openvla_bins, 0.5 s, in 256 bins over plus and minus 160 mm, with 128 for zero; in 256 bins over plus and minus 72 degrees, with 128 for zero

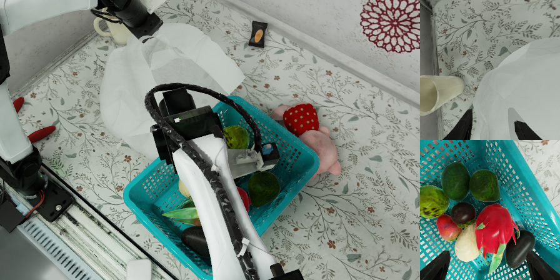R 27 81 684, 31 34 89, 22 88 -41, 89. L -154 -277 891, 13 0 99, 69 72 -9, 42. Camera 795, 0 -48 -88

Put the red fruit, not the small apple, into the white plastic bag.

128 128 128 128 128 128 242 128 128 127 128 128 128 116
